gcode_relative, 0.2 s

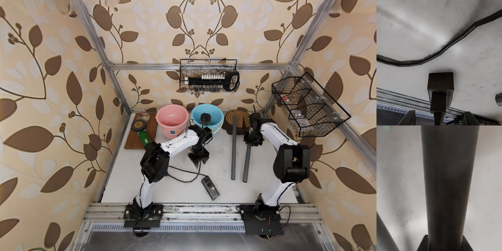R 363 -320 102, 14 -9 -99, -31 -95 4, 25. L 223 1 108, -28 -15 -95, 49 -87 -1, 46. Camera -126 64 888, 63 1 -77, 0 -100 -1

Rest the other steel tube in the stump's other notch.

T1 G91 G1 X3.0 Y0.3 Z-6.1 A-0.2 B-0.3 C1.4 S0.0
T2 G91 G1 X0.0 Y0.0 Z0.0 A0.0 B0.0 C0.0 S46.3
